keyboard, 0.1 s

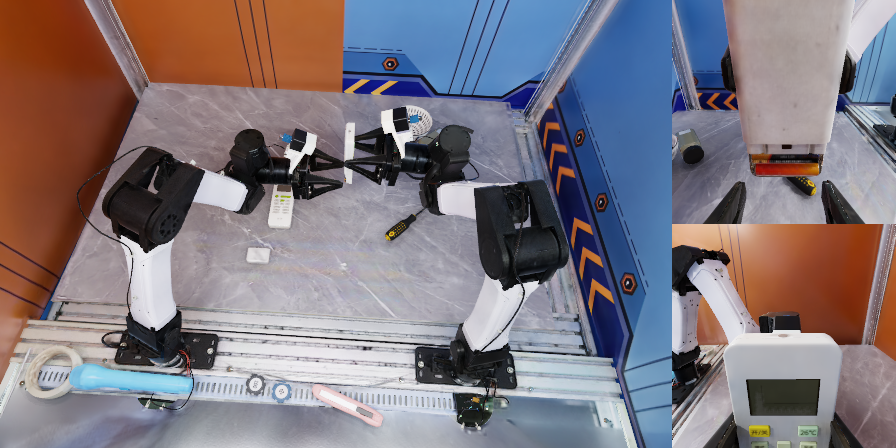R 42 592 506, -100 -7 6, 6 1 100, 52. L 10 665 509, 100 -1 -6, -6 -1 -100, 51. Camera 842, 1 86 50, 100 -1 0

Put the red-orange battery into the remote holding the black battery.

R> x40 L> r1 x7
